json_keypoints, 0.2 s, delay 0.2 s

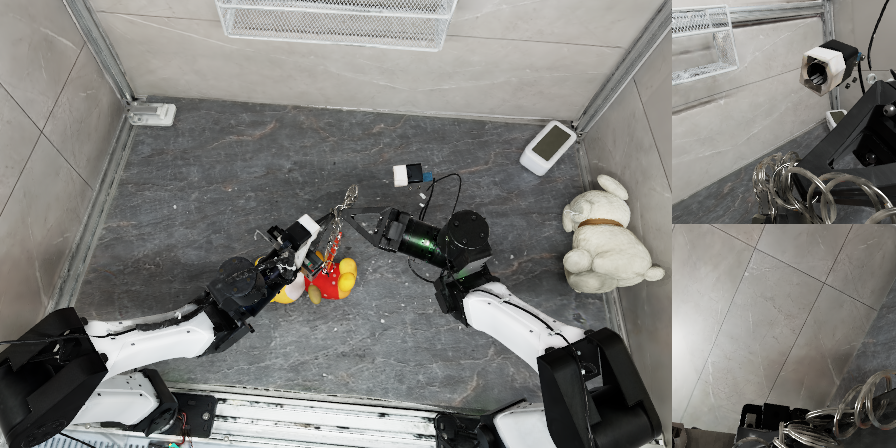R 305 -16 272, 27 96 8, 43 -5 -90, 1. L 299 22 257, 77 -63 11, -60 -77 -20, 2. Camera -47 -12 924, 46 2 -89, 8 -100 1
{"right": {"points": [272.8, -131.4, 262.2, 300.3, -15.7, 281.0, 309.3, -16.7, 262.1]}, "left": {"points": [206.7, 96.9, 244.3, 292.7, 13.2, 255.0, 306.0, 30.3, 259.3]}}

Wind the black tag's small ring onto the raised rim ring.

{"right": {"points": [270.7, -134.2, 252.0, 302.0, -19.0, 267.5, 309.9, -20.4, 249.1]}, "left": {"points": [207.1, 97.7, 244.6, 291.2, 12.2, 254.8, 303.7, 27.3, 258.8]}}
